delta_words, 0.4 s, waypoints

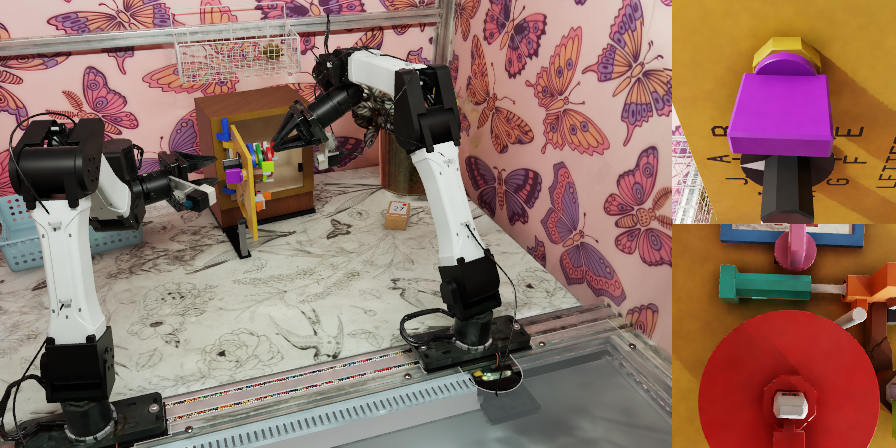R -118 474 1121, -82 50 -29, 35 3 -94, 13. L -245 505 1064, 81 -1 59, 0 100 1, 42. Camera 715, 0 51 86, 100 0 0

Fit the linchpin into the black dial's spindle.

R left 2 down 10 away 1 ccw 1 close 13 L right 0 tipaway 0 open 1
